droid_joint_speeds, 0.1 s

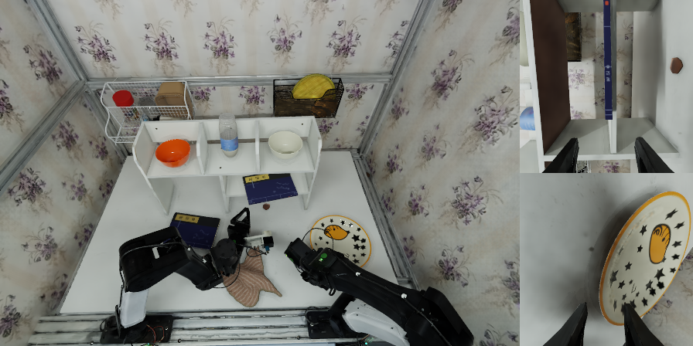R joints 41 58 25 -50 35 -12, 171 -278 51, 46 -36 -81, 63 -51 58, 33. L joints -61 115 37 77 -43 89, 313 -22 130, 95 -30 -1, 0 1 -100, 50. Camera -144 -63 876, 66 -1 -75, -2 -100 -1

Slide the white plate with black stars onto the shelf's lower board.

[-0.01, -0.01, 0.01, -0.01, -0.01, 0.00, 0.62, -0.01, 0.00, 0.00, -0.01, -0.01, 0.00, 0.44]
